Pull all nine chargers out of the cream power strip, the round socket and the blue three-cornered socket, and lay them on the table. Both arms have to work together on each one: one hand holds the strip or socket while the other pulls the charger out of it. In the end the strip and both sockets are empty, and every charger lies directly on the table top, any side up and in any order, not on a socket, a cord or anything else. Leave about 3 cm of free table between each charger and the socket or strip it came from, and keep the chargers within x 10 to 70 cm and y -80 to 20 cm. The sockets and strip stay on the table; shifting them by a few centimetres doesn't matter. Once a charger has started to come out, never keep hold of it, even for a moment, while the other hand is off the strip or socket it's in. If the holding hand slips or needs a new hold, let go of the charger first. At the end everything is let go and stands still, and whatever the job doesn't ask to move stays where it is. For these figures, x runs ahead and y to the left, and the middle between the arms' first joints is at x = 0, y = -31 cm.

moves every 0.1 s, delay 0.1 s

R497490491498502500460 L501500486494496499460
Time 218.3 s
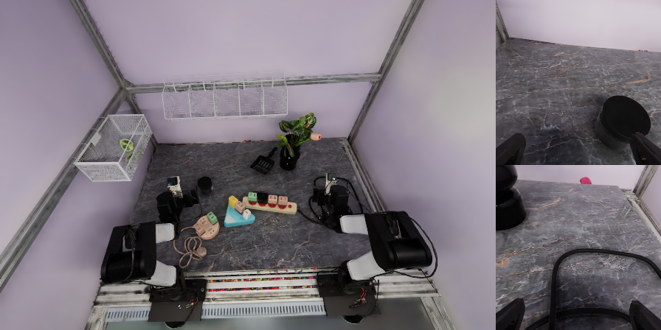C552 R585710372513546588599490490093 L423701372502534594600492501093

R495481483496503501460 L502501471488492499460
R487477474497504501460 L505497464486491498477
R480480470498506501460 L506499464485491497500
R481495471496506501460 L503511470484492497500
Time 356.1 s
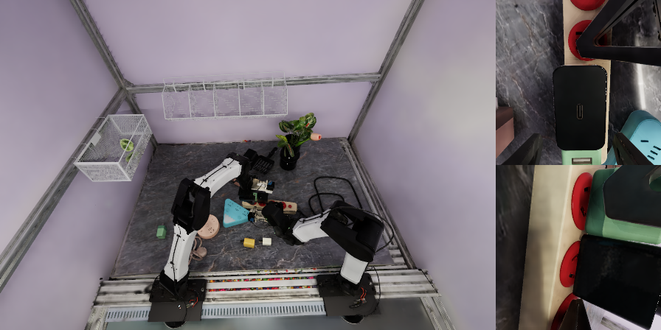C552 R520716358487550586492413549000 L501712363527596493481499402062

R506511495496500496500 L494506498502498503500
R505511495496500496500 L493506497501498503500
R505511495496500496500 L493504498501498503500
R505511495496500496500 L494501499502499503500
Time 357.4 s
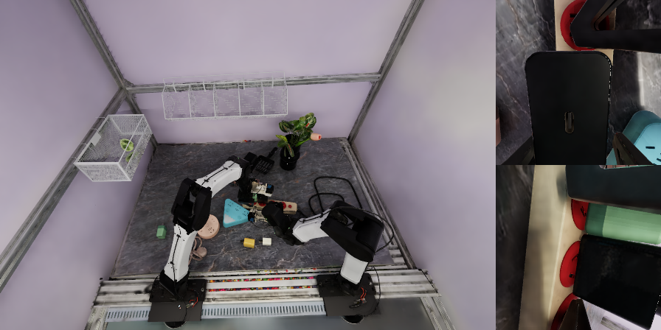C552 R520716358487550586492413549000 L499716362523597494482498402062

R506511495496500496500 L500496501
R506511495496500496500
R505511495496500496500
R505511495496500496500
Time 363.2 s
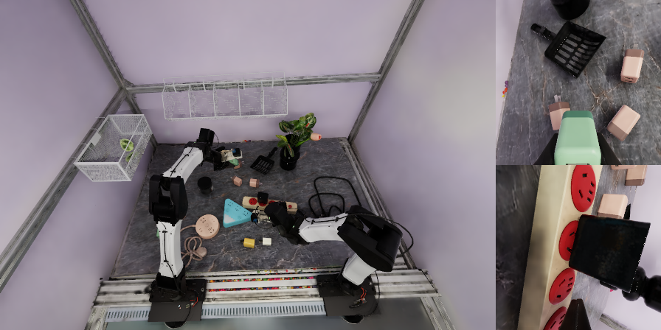C552 R524712355488555582488417554000 L477696402561573531506535407027

R504473508505501504500 L478498537512497486490
R500472509506501505500 L480501533510497486490
R495470511508501507500 L483501530509496485490
R492468511509501508500 L486501527507496485490
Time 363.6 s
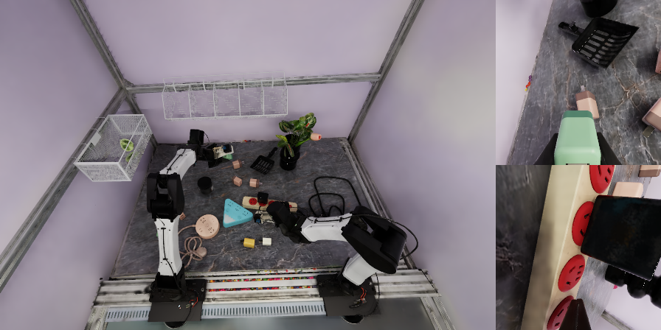C552 R528714354491559580485420558000 L469698412567562540515542410027

R491467512510501509500 L487501525506496485490
R491467512510501509500 L488502523505496485490
R490466513510501509500 L488503521503496485490
R491468512510501509500 L489504519501495485490
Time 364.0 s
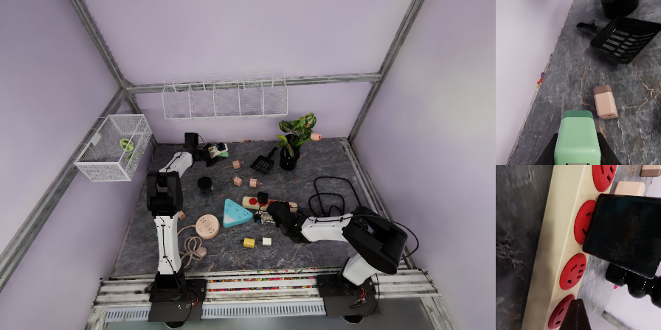C552 R528713354491559580485419557000 L465701419572552545525541412027

R492474511508501507500 L490505517500495486490
R494482509506501505500 L491505515498495486490
R496489506504501503500 L492504513498494486490
R499494503 L492505512496494487490
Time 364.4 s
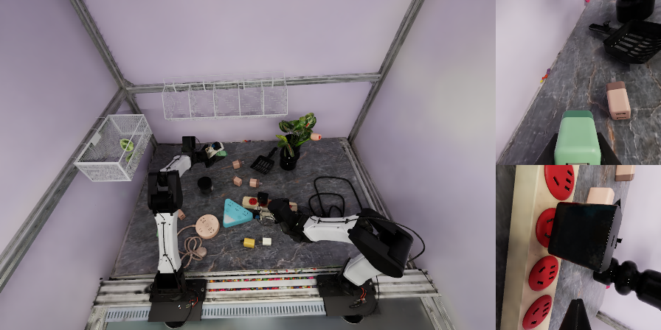C552 R526707356487553584490415552000 L462705423576545548534535413027

R500498501 L492506511495494487490
L492507510495494488490
L492507510494493488490
L493506509494493489490
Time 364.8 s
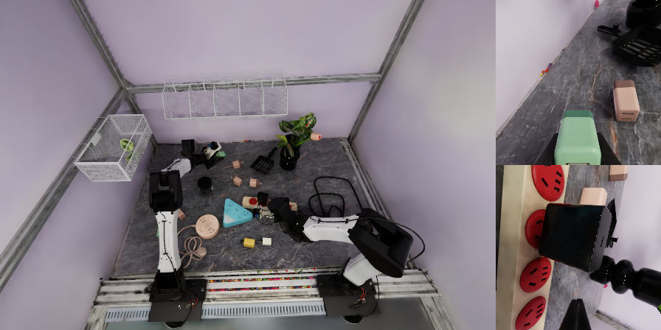C552 R525706357487551585492414551000 L461709425577540549543523413027

L493508508494493490490
L494510507494493490490
L494512506493492491490
L494513504494493492490
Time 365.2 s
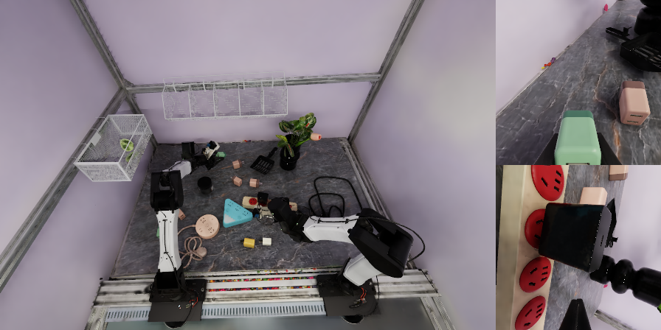C552 R525706357488551585492414551000 L460712427577538551551512414027

L494510504496494493490
L494507505498495495490
L494506504499496496490
L494506503500497497490
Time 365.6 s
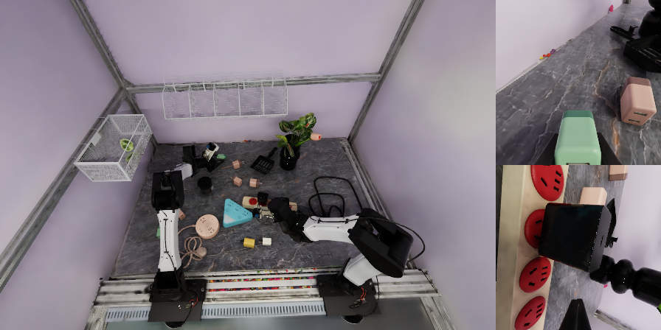C552 R525706357488551585492414551000 L460717427577537551555502416027

L494507502500497498490
L494508502
L495506502
L495503503
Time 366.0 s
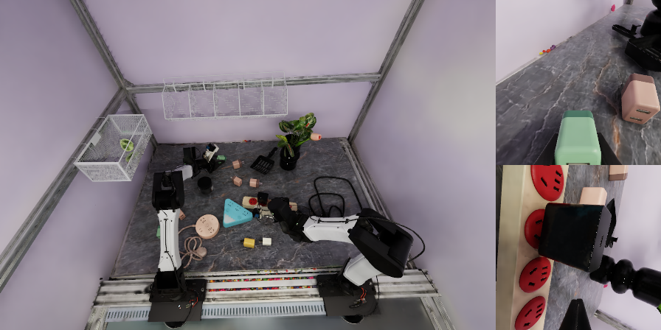C552 R525706357488551585492414551000 L460719426577537552556499417027

L495501503
L495500503503498500490
L494500503
L494500503
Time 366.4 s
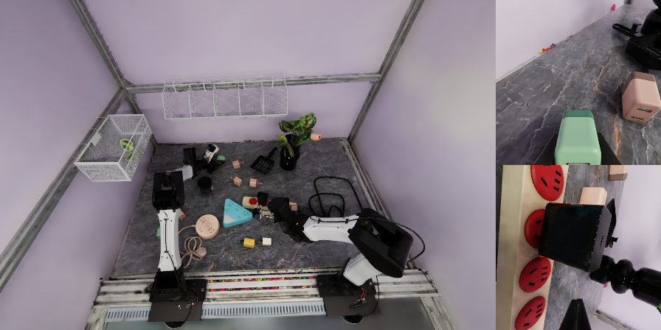C552 R525706357488551585492414551000 L460720426577537552556498417027

L495499503
L496499503
L498500502
hold
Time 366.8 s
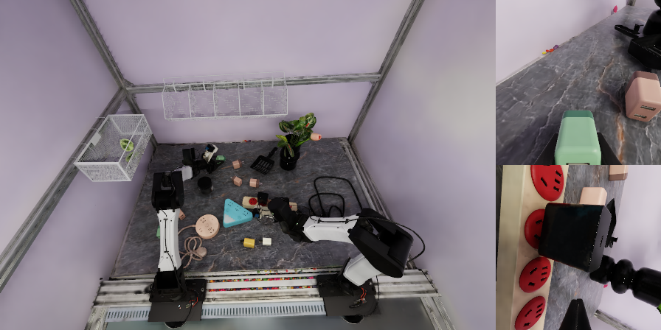C552 R525706357488551585492414551000 L459719427577535553557500418027

hold
hold
hold
hold
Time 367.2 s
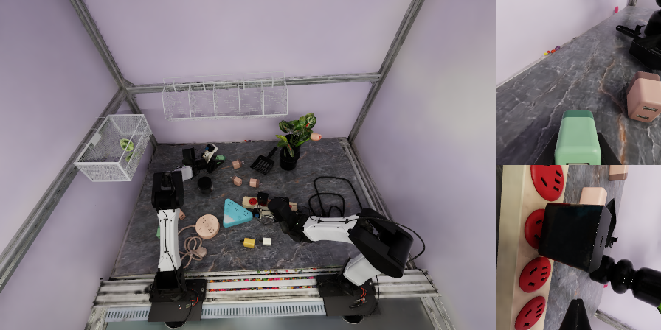C552 R525706357488551585492414551000 L458719427576535554557501418027

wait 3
R499503501501500501500 L500496500500501500540
R498505502502500502500 L500492500500501500540
R498509502 L500477500500500500540
R499515500 L499462500500499501514
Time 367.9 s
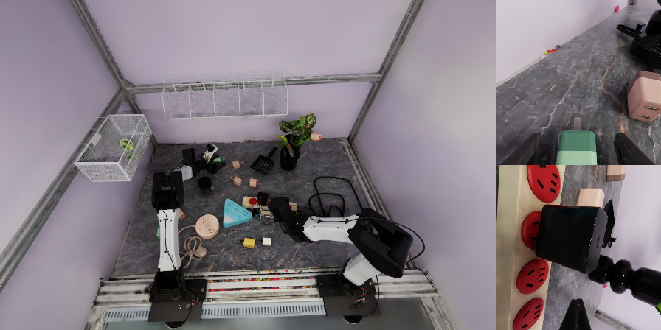C552 R525705358487550586493413550000 L458719427576536554558500418067

R501516498 L498456501501499501509
R503518497 L502441496500496504500
R504519497 L506431492500494506500
R504518497 L507438491500494506500
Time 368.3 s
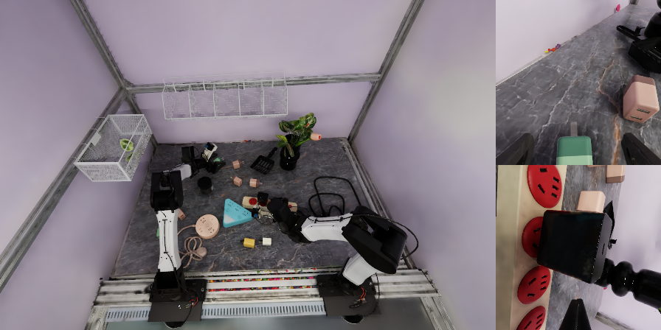C552 R524707358486549586494413549000 L458715426574539554560498420078

R504519497 L515450483498494506500
R504518497 L522467474495493506500
R504519497 L525479467491492506500
R504520496498500498500 L526478465491492507500
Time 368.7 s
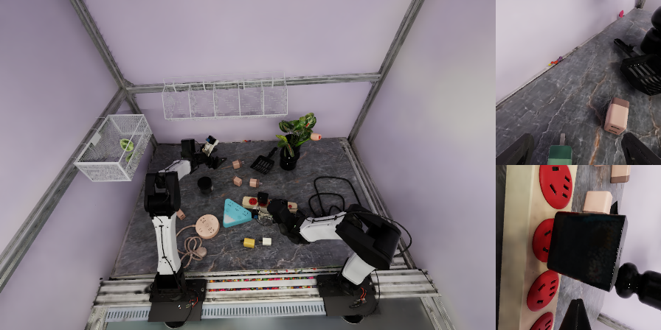C552 R524711358486549586494413549000 L462703421568545557564499423078

R505519496 L525473467493492507500
R505519495 L523472466493491507500
R506519494497500498500 L522475464492491507500
R507519493496499497500 L522480463490491507500
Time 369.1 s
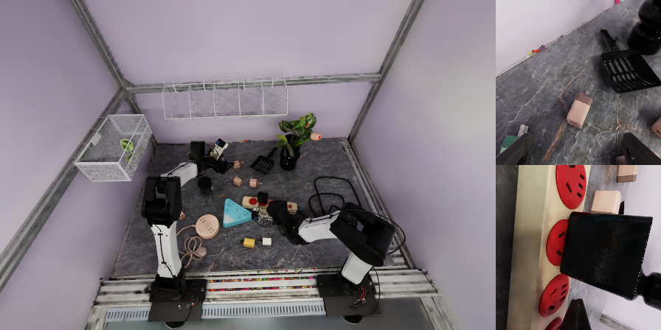C552 R524714358487550586493413549000 L471700410562555556569497427078

R507518492496499496500 L521483461489490507500
R506517492496499496500 L512485472492492506500
R507518491495499496500 L512487471491491506500
R508519491495499496500 L515488470490491507500
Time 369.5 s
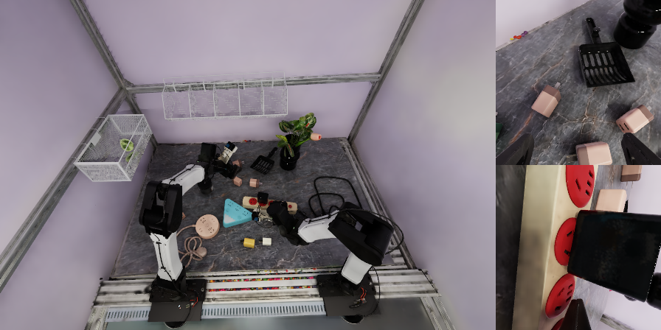C552 R525715358487550585492414550000 L480698400555565553573494432078

R508520491495499495500 L515489469490491507500
R507519491495499496500 L520489464488491509500
R506517492496499496500 L521491462486490510500
R506516493496499497500 L514489470488491509500
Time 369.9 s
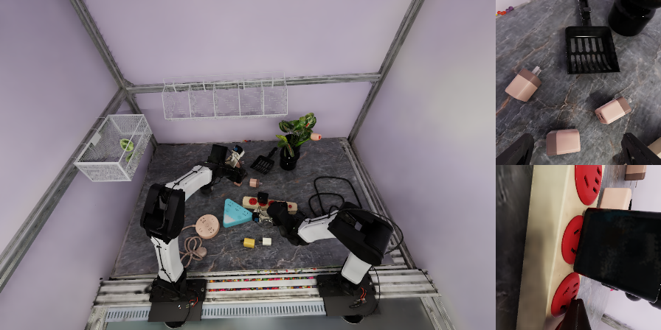C552 R525716357488551585491414551000 L486700390546575547578492438078

R506515493496499497500 L513483471488490509500
R506515493496499497500 L513481469487488509500
R504513494497499497500 L507482476490490508500
R504513494496499497500 L509487472488490509500
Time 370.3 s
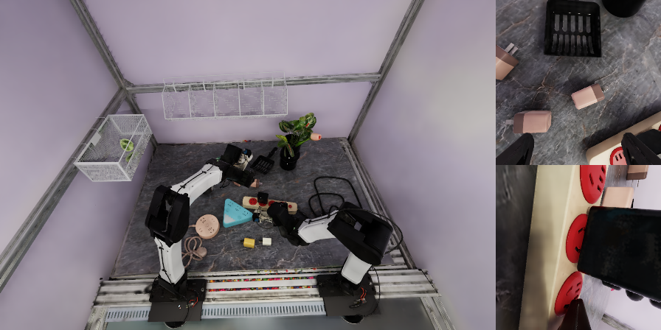C552 R525716357488551585491414551000 L494699382537584540583491444078

R505513494496499497500 L509492468486489510500
R505512494496499497500 L511493467483488512500
R505512494496499496500 L511496465482488513500
R504511495496499496500 L508500465480488514500
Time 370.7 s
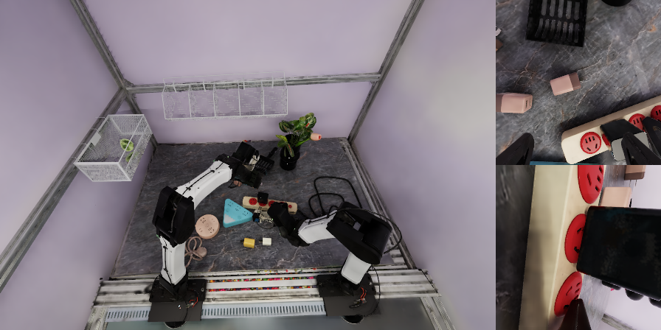C552 R525716357487550585492414550000 L501695375528590533587490452078

R504511495496499496500 L503501464480487515500
R504510495496499496500 L501502467481487515500
R504510495496499496500 L501501469482487514500
R504510495496499497500 L502501473484488512500
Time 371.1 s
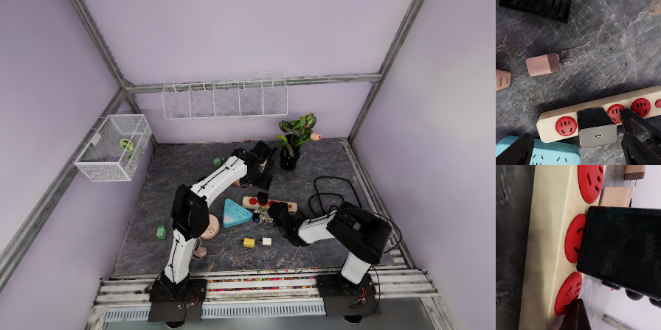C552 R525716357487550585492414550000 L507696368517597519592491462078

R504510495496499497500 L502502477487488510500
R504510495496499497500 L500507479489489508500
R504510495496499496500 L499510481490490507500
R504510495496499497500 L496513484492492506500
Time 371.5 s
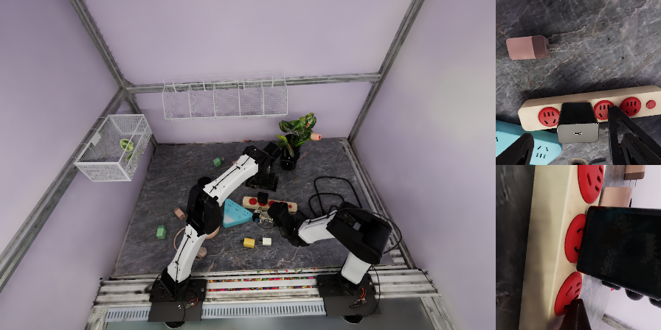C552 R525716357487550585492414550000 L512698365511599511596493473078

R504510495496499497500 L496513488493493505500
R504510495496499497500 L495510489494496505500
R504510495496499497500 L495510490494498506500
R504510495496499496500 L495514490494499506500
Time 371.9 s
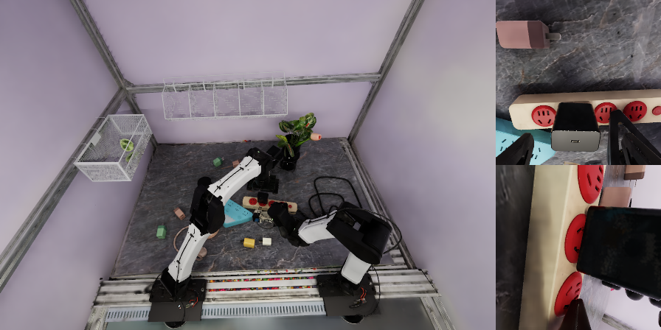C552 R525716357487550585492414550000 L512703364508599507598494480078

R504510495496499497500 L495514490494500507500
R504510495496499497500 L495513491495500506500
R504510495496499497500 L496512491495500505500
R504510495496499497500 L496506492497501504500
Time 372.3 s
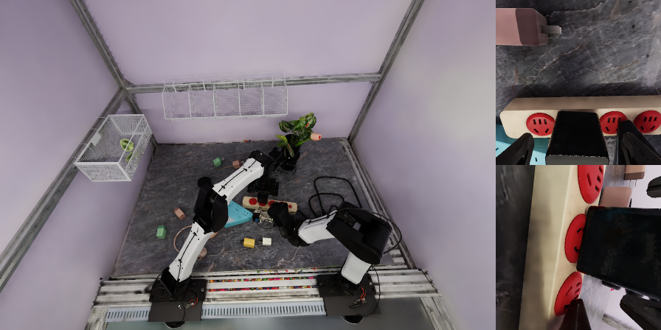C552 R525716357487550585492414550000 L512709364504600503598497481078

R504510495496499497500 L497505493497501503500
R504510495496499497500 L498505493498501503500
R504510495496499496500 L498508493497501503500
R504510495496499497500 L496510492497501504500
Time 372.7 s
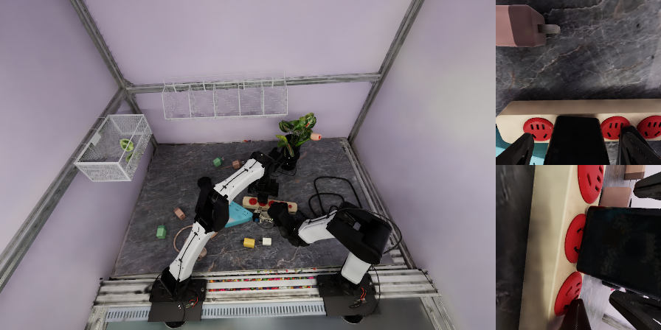C552 R525716357487550585492414550000 L512711364504600502598497481078

R504510495496499497500 L495511490496501504500
R504510495496499497500 L494511489496501504500
R504510495496499497500 L495508490497501504500
R504510495496499497500 L496504492497501503500
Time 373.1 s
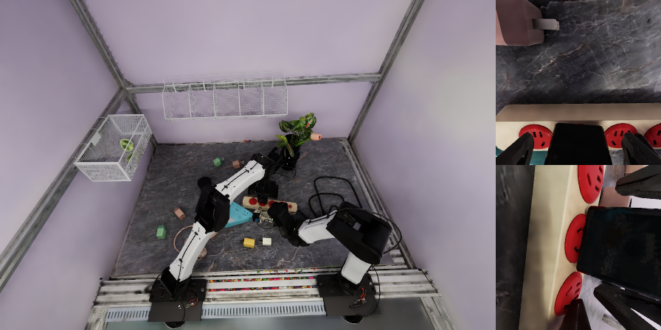C552 R525716357487550585492414550000 L511714363502600501598498481078

R504510495496499497500 L497500493498501503500
R504510495496499496500 L496500492498501503500
R503510495496499497500 L496500492498501503500
R504510495496499497500 L496500492498501503500
R504510495496499496500 L496499493498501503500
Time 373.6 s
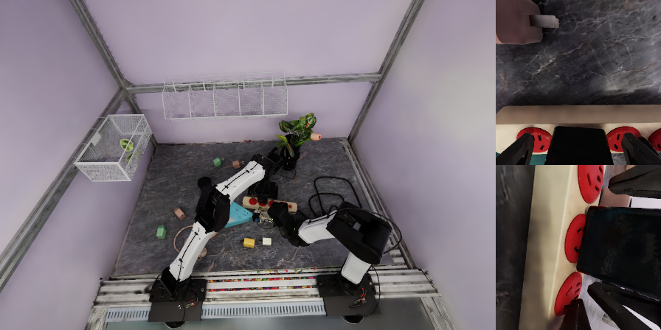C552 R525716357487550585492414550000 L511715363502600500598498481078

R504510495496499497500 L496499494498500503500
R504510495496499497500 L496499495
R504510495496499496500 L497499498
R504510495496499497500 L498499500
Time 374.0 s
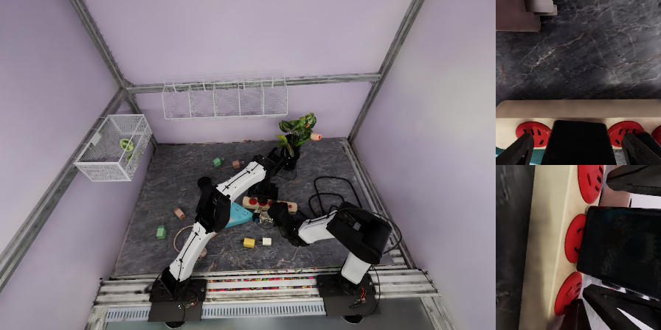C552 R525716357487550585492414550000 L511715361500600498598500480078

R504510495496499497500 L499499501
R504510495496499497500 L500499502
R504510495496499496500 L501499502
R504510495496499497500 L501499502
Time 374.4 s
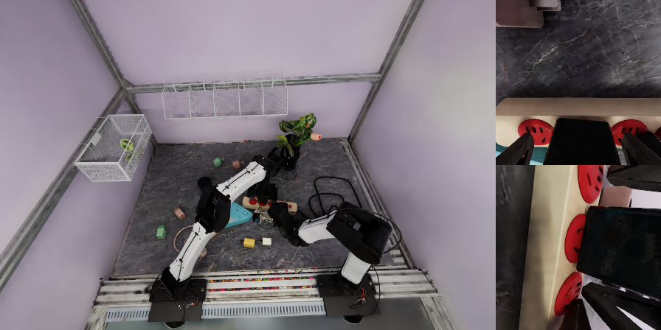C552 R525716357487550585492414550000 L510715361499600498598501480078

R504510495496499497500 L501499502
R504510495496499496500
R504510495496499497500
R504510495496499497500
R509523487491498493500 L501500498500500500460
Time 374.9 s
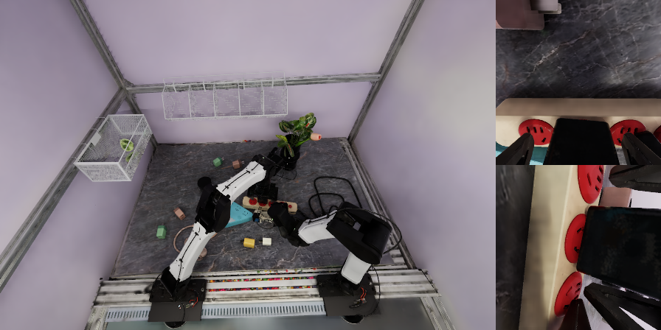C552 R525716357487550585492414550000 L510715361499600498598501481078

R513535480486496489500 L502500496500500500460
R515540478484496487500 L502500495500500500460
R517542476483496486500 L500500495500500500460
R519545474482496485500 L500500495499501500460
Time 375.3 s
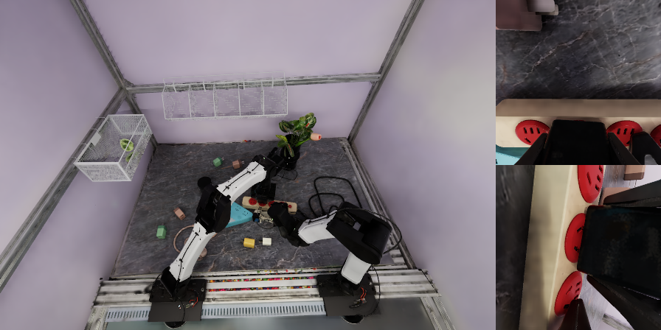C552 R525716357487550585492414550000 L511715361499600499598501481048

R519545474482496485500 L502485497502501497460
R518545474482496485500 L504471500505501494490
R519545474482496485500 L506460502507501492490
R519545474482496485500 L505450501508501491490
R519545475482496485500 L505440501509501490490
R519545474482496485500 L505440501509501490490
R516538479485496487500 L504443500509501491490
R513532482487497489500 L504444500508501491490
R511528485489497491500 L504446499508501491490
R509524487491498492500 L503446499507501491490
R508522489492498493500 L503447499507501492490
R507519490493498494500 L503448499507501492490
R507518491493498494500 L503448499507501492490
R506516492494498495500 L503448499507501492490
R505513494495499496500 L503448499507501492490
R504511495496499496500 L503448499507501492490
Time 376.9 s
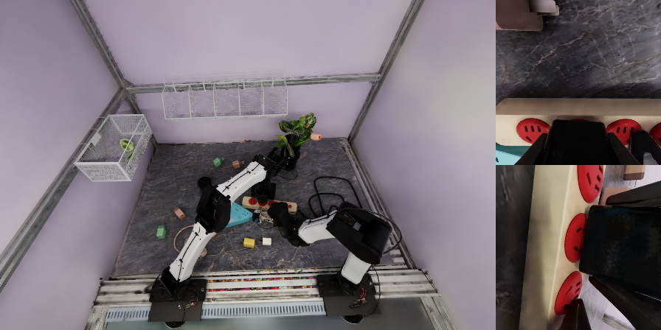C552 R525716357487550585493414550000 L511714361499600500598501481048

R504510495496499496500 L503449499507501492490
R504510495496499496500 L503465499505501493490
R504510495496499496500 L502496499
R504510495496499496500 L500520499497500502490
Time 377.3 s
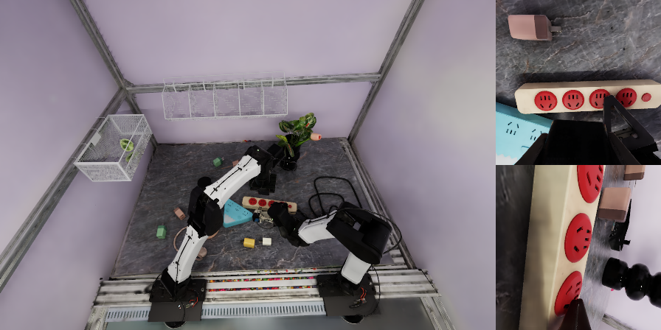C552 R525716357487550585493414550000 L512695361509599509598493480048

R504511495496499496500 L500525500496500503490
R504510495496499496500 L501522501497500503490
R504510495496499496500 L502516503
R504511495496499496500 L502508503
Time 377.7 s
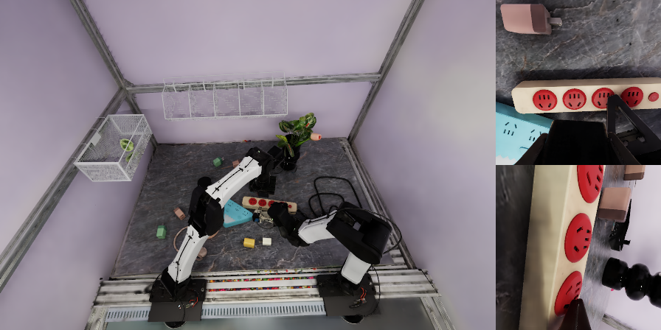C552 R525716357487550585493414550000 L511699360506600506598495480048

R504511495496499496500 L501501503
R504510495496499496500 L501498502
R504510495496499496500 L500498501
R504510495496499496500 L500498501
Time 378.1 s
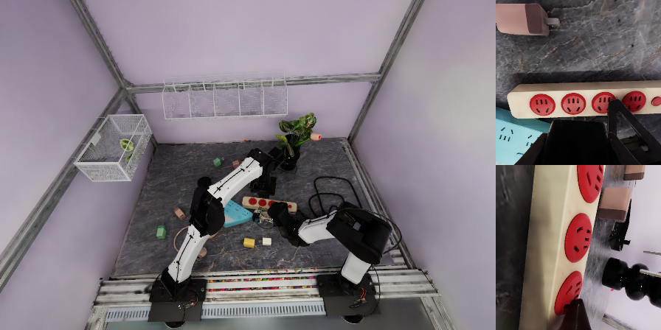C552 R525716357487550585493414550000 L512701361506600506598495480048

R504510495496499496500 L500498501
R504510495496499496500
R504511495496499496500
R504511495496499496500
R504510495496499496500
R504510495496499496500
R504510495496499496500
R504510495496499496500
R504511495496499496500
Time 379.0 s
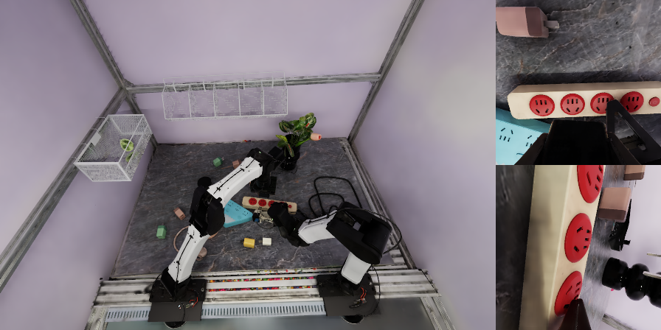C552 R525716357487550585492414550000 L512700361507600506598495480048

R504510495496499496500
R500487500501500502500 L493486506504500498490
R496463505506501507500 L487471513508500497490
R496452505508501509500 L477469522510500496490
R494442507510501511500 L468467531512499495490
R490434512513501514500 L465469533513499495490
R488435514514502515500 L465478533512500496490
